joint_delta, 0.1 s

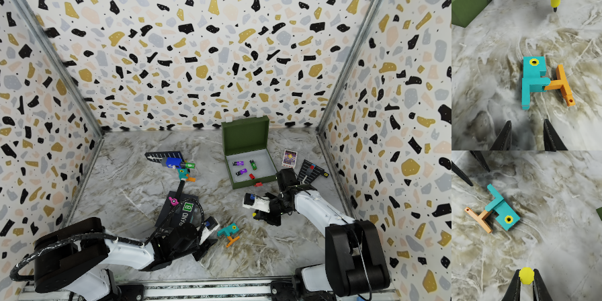R joints 8 82 43 -40 -33 -70, 237 -179 82, 10 56 -82, 99 -16 2, 13. L joints -62 93 23 29 -4 -4, 177 -10 38, 43 -65 -63, -83 -55 0, 30. Camera -119 -55 884, 64 -2 -77, -3 -100 0

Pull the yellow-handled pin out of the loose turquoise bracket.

R539519545403651490487 L499495499499497500501
